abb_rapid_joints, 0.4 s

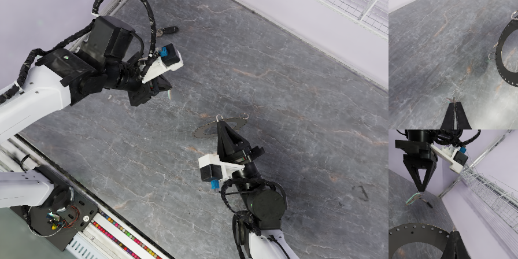R joints 39 118 45 83 -22 -43, 346 60 170, 47 87 16, 54 -43 72, 2. L joints 0 81 57 -29 26 29, 360 229 143, 51 -44 -74, -62 -78 3, 1. Camera 169 7 769, 22 16 -96, 58 -81 0
T_ROB_R: MoveAbsJ [39.0,117.7,44.8,82.7,-21.9,-43.0], vmax, fine, tool0;
T_ROB_R: g_MoveTo 1.6;
T_ROB_L: MoveAbsJ [-0.5,81.2,56.6,-29.4,25.5,28.7], vmax, fine, tool0;
T_ROB_L: g_MoveTo 1.5;

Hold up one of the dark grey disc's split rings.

T_ROB_R: g_MoveTo 0.0;
T_ROB_L: MoveAbsJ [-3.5,80.7,52.2,-17.2,6.7,6.8], vmax, fine, tool0;
T_ROB_L: g_MoveTo 0.0;
